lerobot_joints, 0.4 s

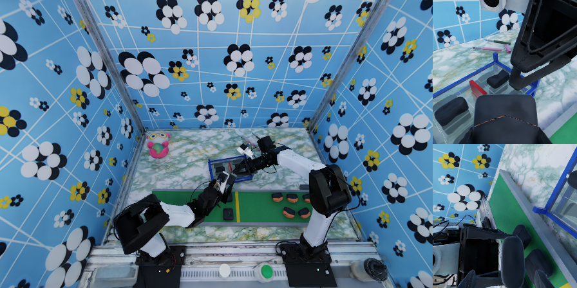R joints 20 107 75 -38 -65 3, 313 -31 163, -17 91 -39, 38 -30 -87, 52. L joints -53 88 24 49 -17 -5, 279 14 129, 78 -56 -27, -58 -82 1, 52. Camera -112 64 893, 63 0 -77, -1 -100 -1
{"right_j1.pos": 20.2, "right_j2.pos": 106.6, "right_j3.pos": 74.6, "right_j4.pos": -38.2, "right_j5.pos": -65.5, "right_j6.pos": 2.8, "right_grip.pos": 56, "left_j1.pos": -52.5, "left_j2.pos": 87.8, "left_j3.pos": 24.2, "left_j4.pos": 49.2, "left_j5.pos": -17.3, "left_j6.pos": -4.8, "left_grip.pos": 57}

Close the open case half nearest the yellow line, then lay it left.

{"right_j1.pos": 17.4, "right_j2.pos": 97.4, "right_j3.pos": 70.6, "right_j4.pos": -44.2, "right_j5.pos": -48.3, "right_j6.pos": 0.2, "right_grip.pos": 71, "left_j1.pos": -63.8, "left_j2.pos": 74.7, "left_j3.pos": 30.5, "left_j4.pos": 9.5, "left_j5.pos": -33.8, "left_j6.pos": -26.9, "left_grip.pos": 41}
